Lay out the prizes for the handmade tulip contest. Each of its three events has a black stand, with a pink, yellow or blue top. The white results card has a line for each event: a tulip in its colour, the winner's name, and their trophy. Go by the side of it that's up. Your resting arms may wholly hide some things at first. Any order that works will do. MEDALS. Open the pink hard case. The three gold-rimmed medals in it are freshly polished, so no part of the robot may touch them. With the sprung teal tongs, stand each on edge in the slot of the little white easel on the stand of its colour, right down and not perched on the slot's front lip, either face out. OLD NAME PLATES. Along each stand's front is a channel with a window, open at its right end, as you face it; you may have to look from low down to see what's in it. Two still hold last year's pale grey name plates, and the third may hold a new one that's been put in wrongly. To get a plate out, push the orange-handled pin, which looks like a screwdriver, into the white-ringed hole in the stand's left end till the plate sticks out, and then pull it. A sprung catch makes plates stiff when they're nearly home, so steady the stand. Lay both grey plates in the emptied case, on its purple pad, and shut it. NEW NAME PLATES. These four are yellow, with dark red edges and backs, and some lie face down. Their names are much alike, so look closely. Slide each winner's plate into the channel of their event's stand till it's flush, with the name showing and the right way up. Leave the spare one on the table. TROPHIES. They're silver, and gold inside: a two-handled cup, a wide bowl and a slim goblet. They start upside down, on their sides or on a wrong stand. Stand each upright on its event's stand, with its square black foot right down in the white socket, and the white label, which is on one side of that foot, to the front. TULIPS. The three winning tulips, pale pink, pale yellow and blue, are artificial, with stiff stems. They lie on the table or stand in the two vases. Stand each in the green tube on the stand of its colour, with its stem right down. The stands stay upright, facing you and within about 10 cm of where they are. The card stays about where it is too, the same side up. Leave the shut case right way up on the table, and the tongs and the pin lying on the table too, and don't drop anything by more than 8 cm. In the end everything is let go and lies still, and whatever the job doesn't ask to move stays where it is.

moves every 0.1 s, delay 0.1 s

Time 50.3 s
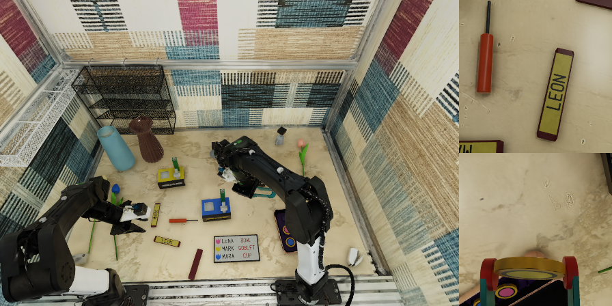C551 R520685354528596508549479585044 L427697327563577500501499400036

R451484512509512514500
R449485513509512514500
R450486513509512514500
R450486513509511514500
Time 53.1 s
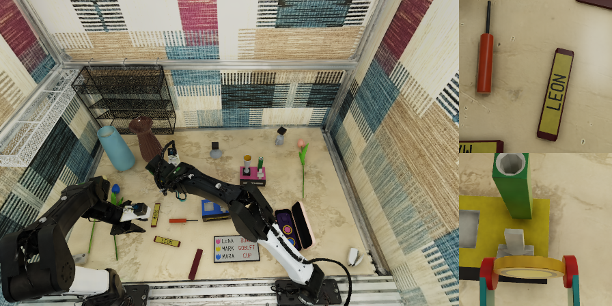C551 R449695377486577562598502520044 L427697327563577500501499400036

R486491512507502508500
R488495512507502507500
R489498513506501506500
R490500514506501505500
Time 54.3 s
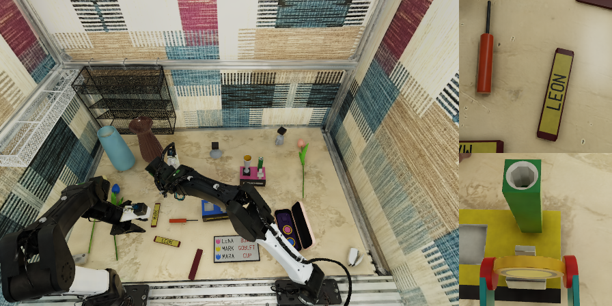C551 R446698379484574566598505519044 L427697327563577500501499400036

R495490505503500503500
R498494503
R500498501
hold
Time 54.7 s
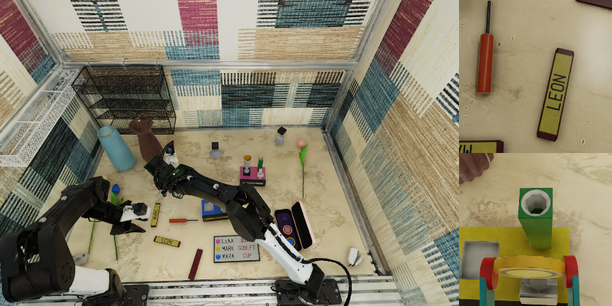C551 R445695381482571568598508519044 L427697327563577500501499400036

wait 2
R501500497
R500500494499501501500
R500501495
R501501495
R502501497
R502501496
R502500496
R502501496
R502499497
R501496498
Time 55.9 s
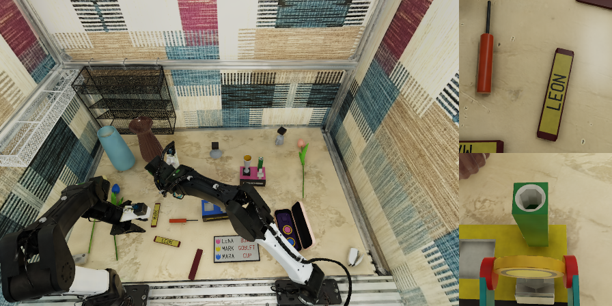C551 R446697381483572567598507518044 L427697327563577500501499400036

R499493499
R499493499
R499493499
R499493499
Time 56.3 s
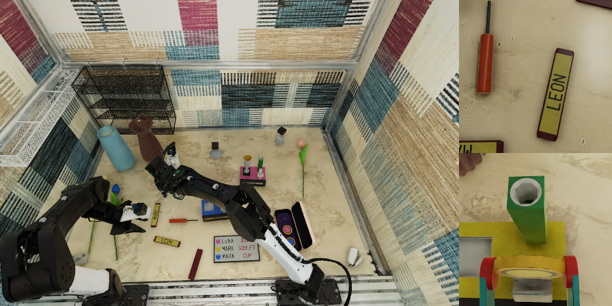C551 R446697381483572567598508517044 L427697327563577500501499400036

R499493499
R499494499
R499496499
hold
hold
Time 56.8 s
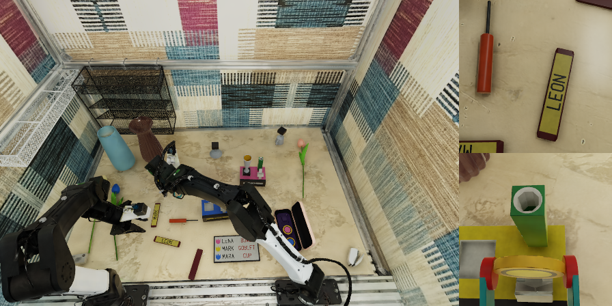C551 R446695381482572568598509517044 L427697327563577500501499400036

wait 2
R500507499499500499500
R501512499499500498500
R501514499
R501517499498500497500
R500517500498500497500
R500516500
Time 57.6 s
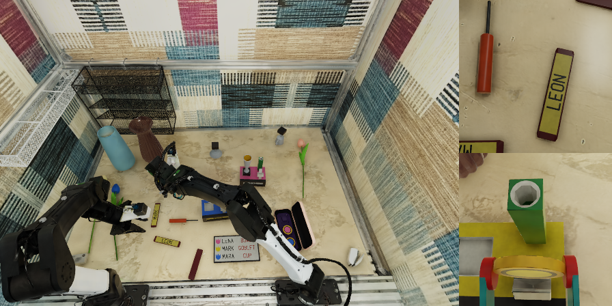C551 R446696380483572567598508517044 L427697327563577500501499400036

R500518500498500497500
R500521500498500497500
R500523500498500497500
R500525500497500496500
R500525500497500496500
R500525500497500496500
R500525500498500496500
R500525500498500496500
R500522500498500497500
R500514500
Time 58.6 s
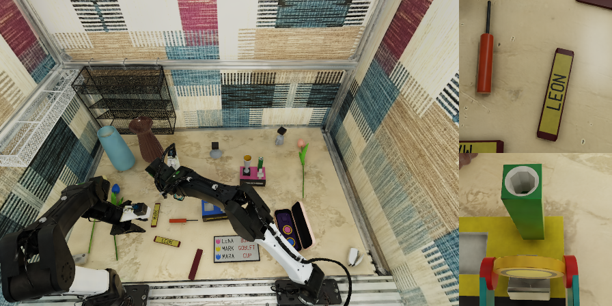C551 R446700380484573566598506517044 L427697327563577500501499400036

R499503500
hold
hold
R500499500500500500504
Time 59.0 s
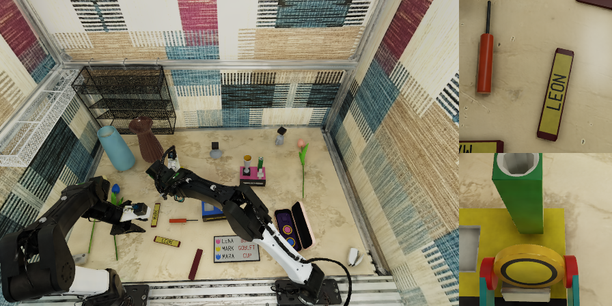C551 R446703380485574566598505517044 L427697327563577500501499400036

hold
hold
hold
hold
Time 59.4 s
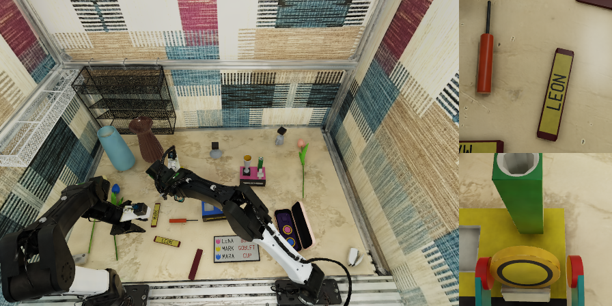C551 R446703380485574566598505517049 L427697327563577500501499400036

hold
R501495492
R502491484
R507485478498497497500
R512476475497494495500
R522461481495490492500
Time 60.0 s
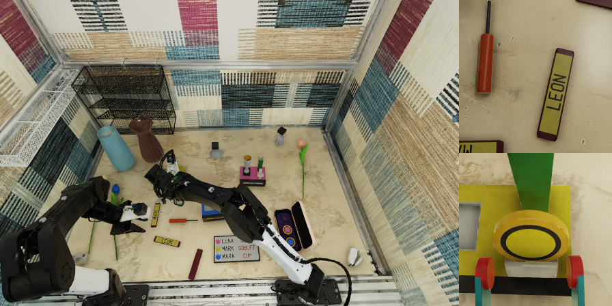C551 R447705375487576563598501519049 L427697327563577500501499400036

R531454487493486489500
R539457486490483486500
R545465484488481484500
R538477487490485487500
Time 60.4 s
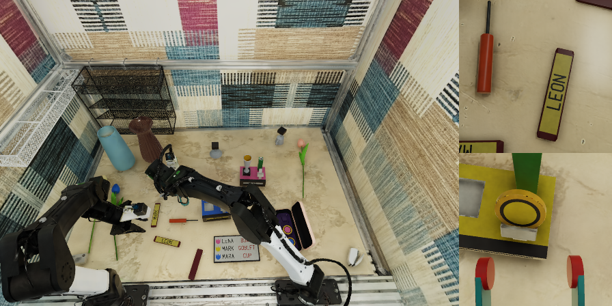C551 R452695371487580558595494530049 L427697327563577500501499400036

R540482484490485487500
R542485479489485486500
R540487479489486488500
R542483478490485489500
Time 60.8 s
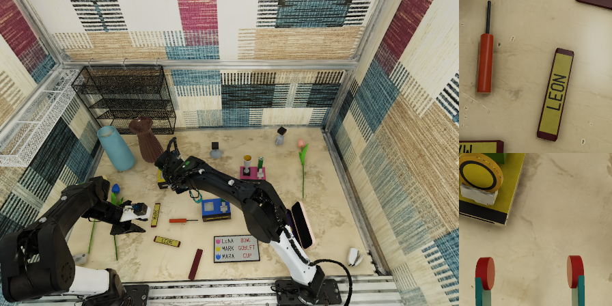C551 R463690369491586550590485542049 L427697327563577500501499400036

R547482479490485489500
R548483480490486489500
R548484479490486489500
R549487477490485489500
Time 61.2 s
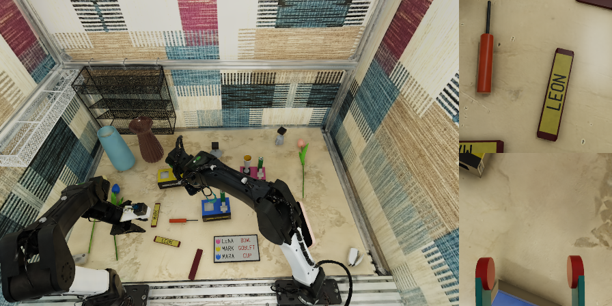C551 R474686364495590543582479553049 L427697327563577500501499400036

R550490475489485488500
R551490475489485488500
R551490475489485489500
R553492474489485488500
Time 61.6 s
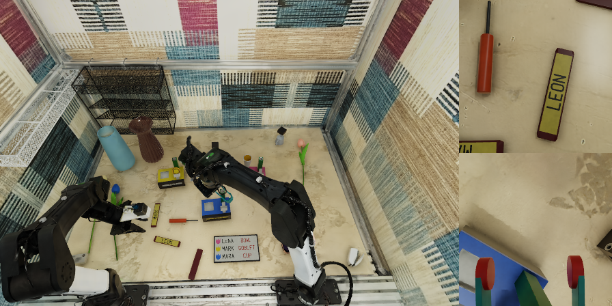C551 R487684360501593535572474564049 L427697327563577500501499400036

R540493478491489492500
R539495478491489492500
R541497477490488491500
R550498474489487489500
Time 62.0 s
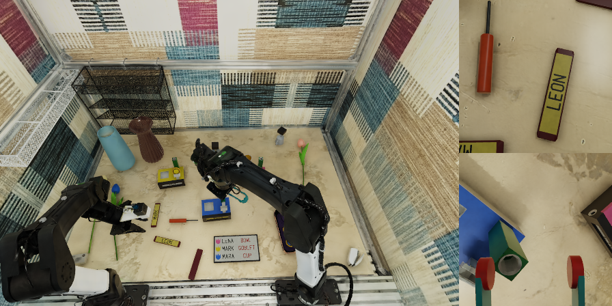C551 R499683356507595530563472573049 L427697327563577500501499400036

R540496478491490492500
R540496478491489492500
R542499477491488491500
R550502474489487489500
